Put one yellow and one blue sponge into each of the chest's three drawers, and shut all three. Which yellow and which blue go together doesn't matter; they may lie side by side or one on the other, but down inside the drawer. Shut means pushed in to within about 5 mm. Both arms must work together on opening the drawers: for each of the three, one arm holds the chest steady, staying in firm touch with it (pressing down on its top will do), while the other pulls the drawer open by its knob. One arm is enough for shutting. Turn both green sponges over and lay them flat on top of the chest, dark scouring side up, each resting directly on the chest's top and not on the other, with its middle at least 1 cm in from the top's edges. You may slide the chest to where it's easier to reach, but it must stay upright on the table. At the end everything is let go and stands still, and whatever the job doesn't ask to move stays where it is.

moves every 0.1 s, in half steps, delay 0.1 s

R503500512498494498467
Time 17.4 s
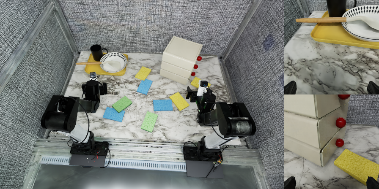C557 R583697390499523597600500501085 L425702400477542588597513519094

R505500526496490496467
R515498549492478494482
R516494567490468493500
R520496573485458491500
R514506569481450489500
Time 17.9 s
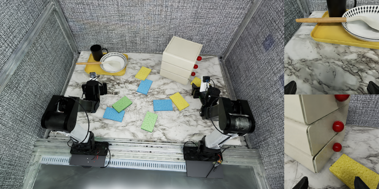C557 R589695400491527596599498510061 L425702400477542588597513519094

R513512557478444491500
R511516548476442493500
R499518524480454497500
R495518514482456499500
R494518508482456501500
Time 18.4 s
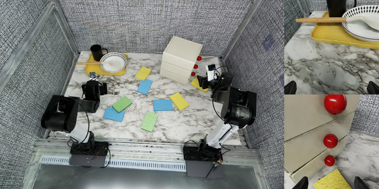C557 R595695411469536588594495535061 L425702400477542588597513519094

R505510514486460501500
R511500509488464503500
R502502502490468505500
R496504498490470505500
R496504496492474504500
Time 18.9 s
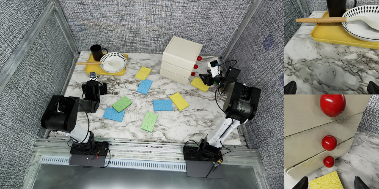C557 R599694415454540579586496552061 L425702400477542588597513519094

R496504496492478506500
R500498498494478506500
R504496500494478506500
R502496498496482506500
R496500492496488506500
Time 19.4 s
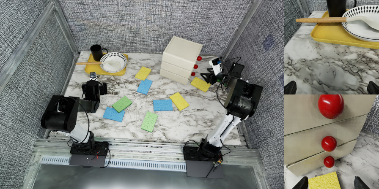C557 R601693417446542573580497560061 L425702400477542588597513519094

R489504489496490506500
R490502493496492506500
R492500494498494506500
R494500496498496506500
R496498500
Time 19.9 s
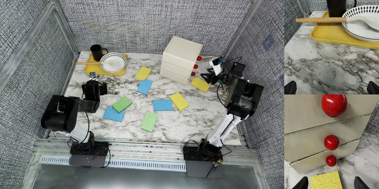C557 R600693416443542571578500563061 L425702400477542588597513519094

hold
hold
hold
hold
hold
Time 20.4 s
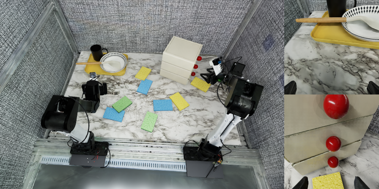C557 R599693416442541570577501563061 L425702400477542588597513519094

R499502510500494500500
R495504520500486498500
R488510535500474498500
R476516539498464498500
R464518534496458500500
R449518521494458502500
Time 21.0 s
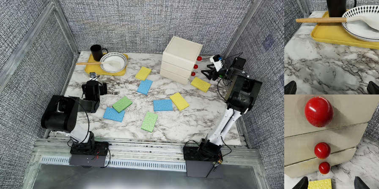C557 R601693426433541562567497574061 L425702400477542588597513519094

R446516503492464502500
R446514493492470504500
R453512490492476504500
R458510492492478504500
R462510494494480504500
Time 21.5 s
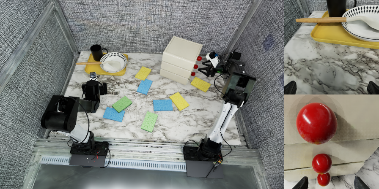C557 R596694429425541551555498583061 L425702400477542588597513519094

R462510494494484504500
R462510492494486504500
R462508494494486504500
R466506498494488504500
R472508495494490504500
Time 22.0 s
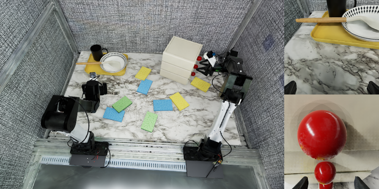C557 R593694430421541546549498587061 L425702400477542588597513519094

R476508491494494504500
R480508491494494502500
R482508493494496502500
R482508493494496502500
R482508493496496502500
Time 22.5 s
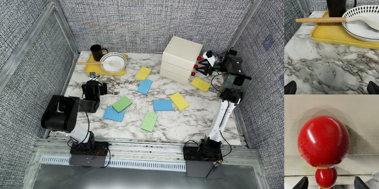C557 R592694430420541544548499588061 L425702400477542588597513519094

R484508495496496502500
R488508495
R494506496
R500506498
R500504498
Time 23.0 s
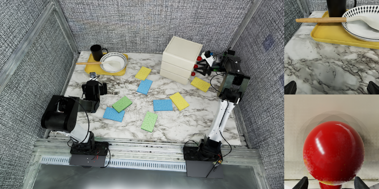C557 R589695429419541542546500589061 L425702400477542588597513519094

R500504498
hold
hold
hold
hold
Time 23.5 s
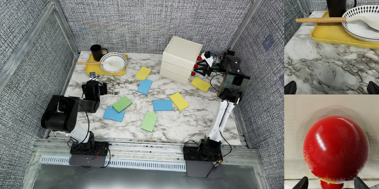C557 R589696429419541542546501589061 L425702400477542588597513519094

hold
R502498502500500500460
R502498502502500500460
R502496502502500500460
R502498500500500500470
R502498500500500500470
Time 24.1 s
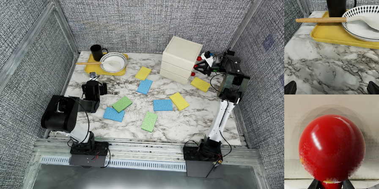C557 R589696429419541542546501589031 L425702400477542588597513519094

R502498500500500500470
R500498500500502500490
R498498498500504500490
R496498494500506500490
R496498492498508498490
R495498490498512494490
R493498488498514492490
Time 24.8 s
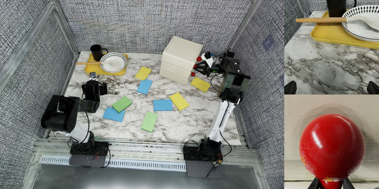C557 R588696429418537544548500588031 L425702400477542588597513519094

R491498486496516492490
R489498489496518492490
R487498491496518492490
R485498491496520492490
R484496493496522492490
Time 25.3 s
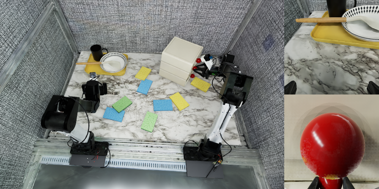C557 R587696425422537550554500584031 L425702400477542588597513519094

R482496493496522492490
R482496493494524492490
R480498491494526492490
R477498489494528494490 L508500498498504500500
R475498489494530494490 L516502495494510500500
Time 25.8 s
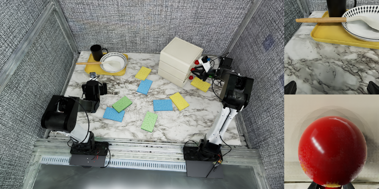C557 R583696421428538557562500578031 L425702400477542588597513519094

R474498491496534496490 L531502486488520503500
R474498491496536496490 L545500480482530503500
R470496492496540498490 L563498473478540503500
R470496492496542498490 L570504468474546503500
R468496492496544498490 L576510464470548504500
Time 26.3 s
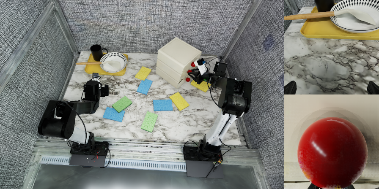C557 R576695417438540567574500568031 L433703395491551586599515502094

R466496492498548500490 L578510462470550506500
R464496492498552500490 L580508458470552504500
R466496492498554500490 L578506452470552504500
R468496496498556500490 L577504448470552504500
R470498496498556502490 L577502446470552502500
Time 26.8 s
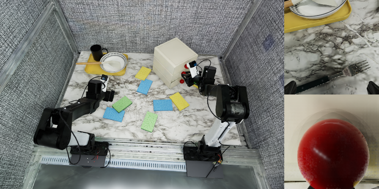C557 R564695414456541580587500549031 L448705387516567573593513467094

R472498497500558502490 L577500442472552501500
R474498497500558504490 L575500438472552499500
R480498499500558504490 L571496436472550499500
R488498499500554504490 L561494443476546499500
R502498498500548502490 L550490453482538499500
